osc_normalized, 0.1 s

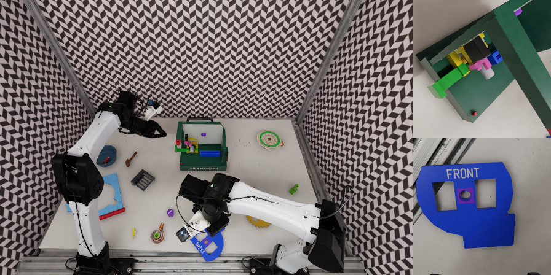R 115 -56 157, -1 11 -99, 79 61 6, 54. L 457 133 207, 19 -70 -69, -54 -66 52, 20. Camera -109 -52 870, 64 0 -77, 0 -100 0

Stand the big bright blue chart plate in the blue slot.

[0.005, 0.001, -0.001, 0.006, -0.004, 0.002, -0.16, 0.000, 0.000, 0.000, 0.000, 0.000, 0.000, 0.58]
